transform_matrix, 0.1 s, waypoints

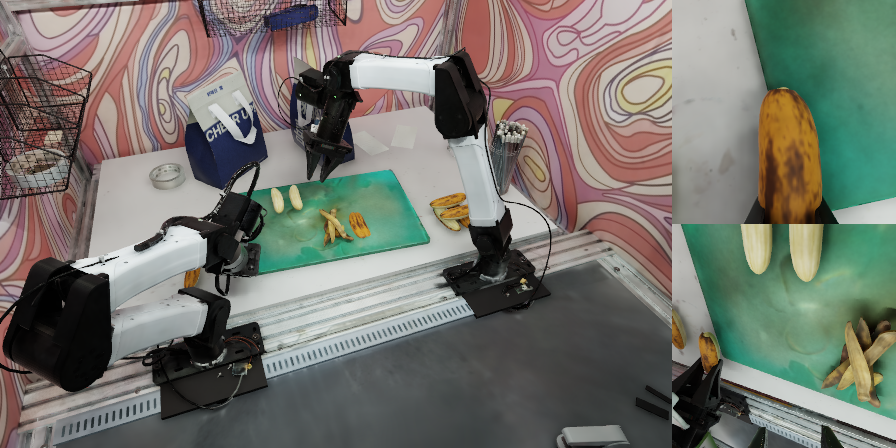R 280 4 150, -19 41 -89, -9 -91 -40, 30. L 172 215 39, 56 -9 -82, -32 -94 -12, 24. Camera -475 210 709, 70 -23 -67, -32 -95 -1
right matrix: 0.978 -0.086 -0.191 0.280 -0.001 -0.914 0.406 0.004 -0.209 -0.397 -0.894 0.150; gripper: 0.030
left matrix: 0.760 -0.321 0.565 0.172 -0.329 -0.940 -0.092 0.215 0.560 -0.116 -0.820 0.039; gripper: 0.024

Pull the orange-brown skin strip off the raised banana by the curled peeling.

right matrix: 0.978 -0.088 -0.187 0.280 -0.005 -0.916 0.402 0.004 -0.207 -0.393 -0.896 0.150; gripper: 0.031
left matrix: 0.652 -0.174 0.738 0.200 -0.235 -0.972 -0.021 0.177 0.721 -0.160 -0.674 0.070; gripper: 0.023
